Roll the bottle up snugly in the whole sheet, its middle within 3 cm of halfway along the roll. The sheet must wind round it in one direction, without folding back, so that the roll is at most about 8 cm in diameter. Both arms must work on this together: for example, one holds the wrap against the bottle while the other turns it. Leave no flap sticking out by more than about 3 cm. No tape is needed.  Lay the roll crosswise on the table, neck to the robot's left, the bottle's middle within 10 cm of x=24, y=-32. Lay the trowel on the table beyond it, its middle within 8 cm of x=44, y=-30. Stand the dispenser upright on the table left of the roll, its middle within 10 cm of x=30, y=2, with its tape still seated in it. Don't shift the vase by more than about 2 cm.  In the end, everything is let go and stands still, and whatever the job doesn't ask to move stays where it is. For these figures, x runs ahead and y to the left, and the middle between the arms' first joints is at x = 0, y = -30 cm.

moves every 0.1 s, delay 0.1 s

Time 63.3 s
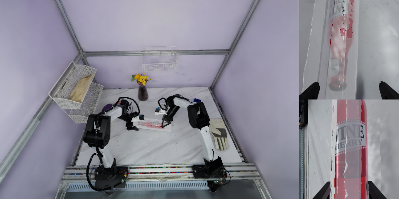C550 R519715364444565448509567574051 L474711365557582500490507401086

R497499498501498502490 L495519502500499505500
R498500498501498502490 L495519502500499506500
R498499498501498502490 L495519502500499506500
R498499498 L495519503500499506500
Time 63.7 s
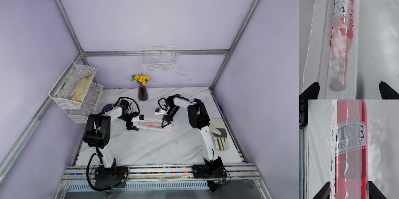C550 R519715364444565448509567574051 L474711365557582500490507401086

R498499499 L494519503500499506500
R497500499 L494519503500499506500
R498500499 L494519503501499506500
R498500499 L494519503501499506500
R498500499 L494519503501499507500
R497500499 L494519503500499507500
R497499499 L494513501503501506500
R498500499 L495508500506502506500
R498500499 L495505498507503506500
R498500499 L495503498508503506500
R498500501 L495501501514503505500
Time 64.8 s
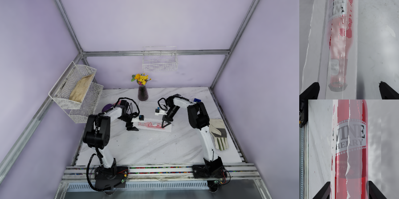C550 R519715363445565447507567574052 L474711364558582500489508401086

R498500502 L495499502519502504500
R498500503 L496498505524501503500
R498500504500503501490 L497496510526500503500
R499501506499505500490 L498495516526500502500
